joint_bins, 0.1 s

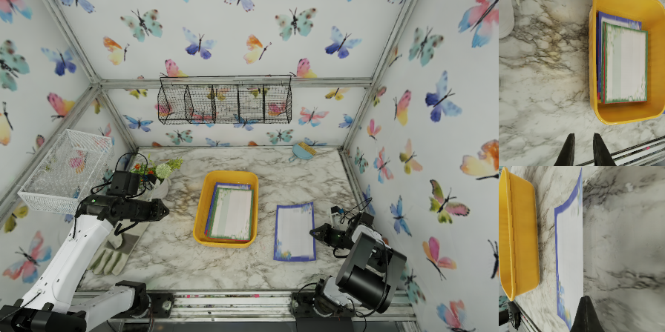R joints -34 82 32 -37 -49 -17, 232 -308 61, 46 61 -65, -9 -70 -71, 1. L joints -7 65 64 -62 16 -10, 245 230 216, 40 -31 -86, -8 -95 30, 20. Camera -120 -65 901, 63 0 -77, -1 -100 -1

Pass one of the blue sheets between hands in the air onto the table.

127 131 127 132 130 127 0 128 128 128 128 128 129 59
